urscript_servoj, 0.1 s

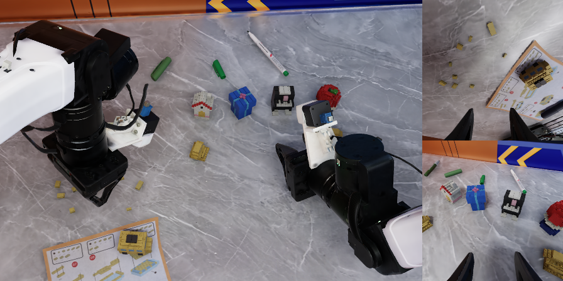R joints 24 106 32 48 0 1, 399 -133 49, 83 35 -43, 39 -92 0, 46. L joints -24 111 89 -76 0 22, 301 174 88, -13 7 -99, -72 -70 5, 42. Camera -13 17 703, 54 -2 -84, -1 -100 2
servoj([0.4166, 1.8533, 0.5563, 0.8347, 0.0081, 0.0100]) # right
rq_move(126) # right
servoj([-0.4236, 1.9392, 1.5574, -1.3345, -0.0001, 0.3913]) # left
rq_move(138) # left

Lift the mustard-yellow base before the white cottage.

servoj([0.3976, 1.9024, 0.6490, 0.7908, -0.2553, -0.1138]) # right
rq_move(125) # right
servoj([-0.4018, 1.9039, 1.6034, -1.3955, 0.0013, 0.1502]) # left
rq_move(135) # left
